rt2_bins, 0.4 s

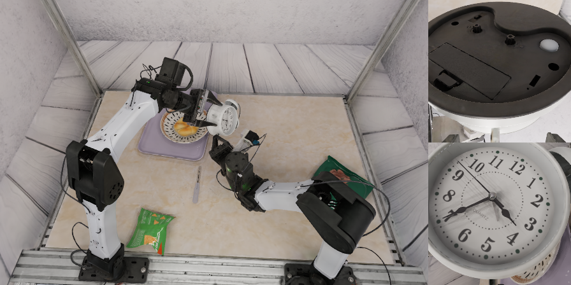R 377 11 179, 91 38 -13, 7 -46 -89, 6. L 419 18 254, 14 -81 -57, 82 -23 52, 59. Camera -96 -1 867, 55 3 -83, 4 -100 0

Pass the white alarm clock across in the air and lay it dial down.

0 128 128 128 128 128 128 255 128 129 127 128 128 128 81
